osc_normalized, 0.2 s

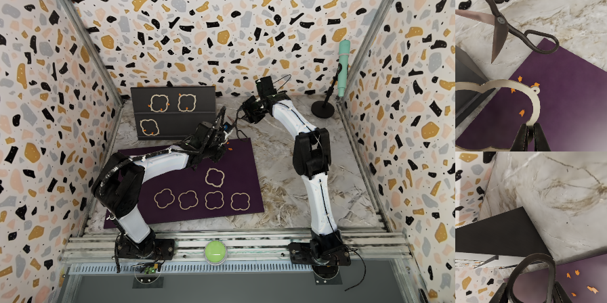R 541 -34 142, 40 57 -71, -49 -53 -70, 39. L 376 53 128, 63 -36 -69, -64 -75 -20, 5. Camera -199 -11 928, 56 4 -82, 3 -100 -2

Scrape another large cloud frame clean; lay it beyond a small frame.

[0.001, 0.000, -0.004, 0.004, 0.003, 0.001, 1.00, -0.120, -0.119, -0.046, 0.067, 0.167, 0.006, 1.00]
